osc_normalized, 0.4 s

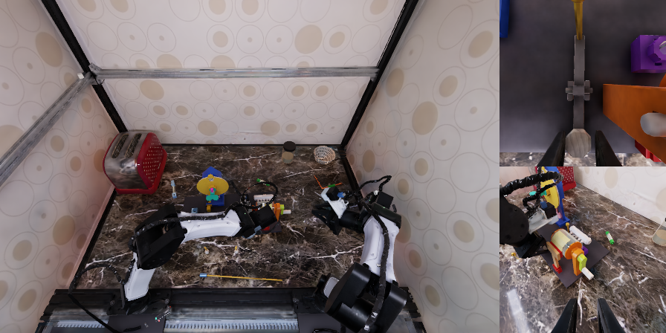R 241 -291 205, 56 69 -46, 78 -63 -1, 19. L 261 -47 48, 49 3 -87, 7 -100 1, 29. Camera -127 -56 885, 64 -1 -77, -1 -100 0

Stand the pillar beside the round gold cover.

[0.000, 0.000, 0.000, 0.000, 0.000, 0.000, 0.61, -0.096, -0.002, 0.164, 0.002, 0.002, 0.000, 0.40]
